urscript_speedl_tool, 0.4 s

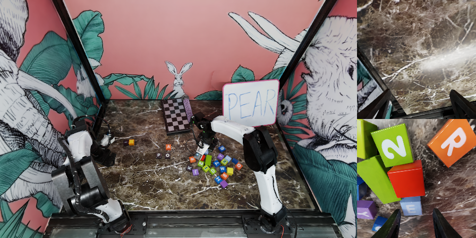R 164 834 480, 5 100 1, -84 4 54, 49. L -340 763 369, 3 100 8, 94 0 -34, 92. Camera 863, 1 77 64, 100 -2 0

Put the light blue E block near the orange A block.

speedl(in_tool([0.000, 0.000, -0.001, 0.01, 0.00, 0.00]), a=5) # right
rq_move(121) # right
speedl(in_tool([0.000, 0.000, 0.000, 0.00, 0.00, 0.00]), a=5) # left
rq_move(0) # left
